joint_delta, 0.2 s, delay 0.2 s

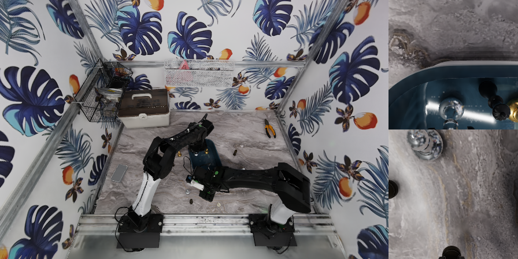R joints 67 98 60 -41 1 0, 133 1 49, 8 17 -98, 92 -40 0, 10. L joints -39 127 104 -59 -9 -51, 378 44 57, 19 6 -98, 24 -97 -1, 26. Camera -127 58 887, 62 0 -78, 0 -100 0

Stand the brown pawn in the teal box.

R392423575351504516496 L521337418443515607503
